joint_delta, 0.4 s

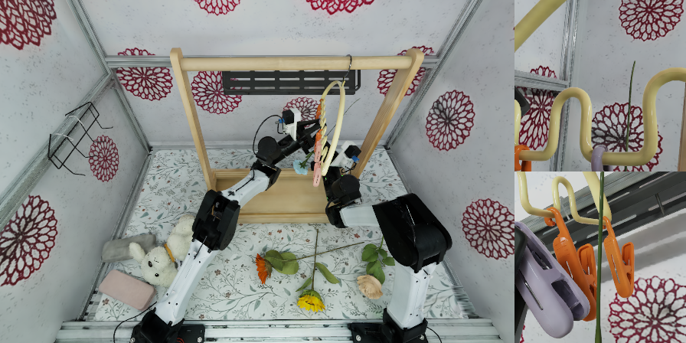R joints 18 117 55 82 11 21, 509 -167 263, 92 12 37, 27 -88 -39, 1. L joints -33 152 130 55 31 -25, 522 -143 330, 31 -83 47, -95 -30 8, 22. Camera -59 59 798, 64 -1 -77, -1 -100 0

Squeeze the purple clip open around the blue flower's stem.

R508522513533501497499 L500500500500500500494
